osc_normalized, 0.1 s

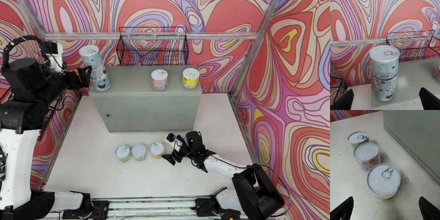R 256 -78 96, 37 78 -50, 89 -45 -5, 92. L 365 245 530, 97 -17 -16, -17 -99 0, 93. Camera -119 -64 880, 63 -1 -78, -2 -100 -1

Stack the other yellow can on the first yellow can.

[-0.008, 0.035, -0.027, 0.036, -0.022, -0.021, -0.99, 0.000, 0.000, 0.000, 0.000, 0.000, 0.000, -0.99]
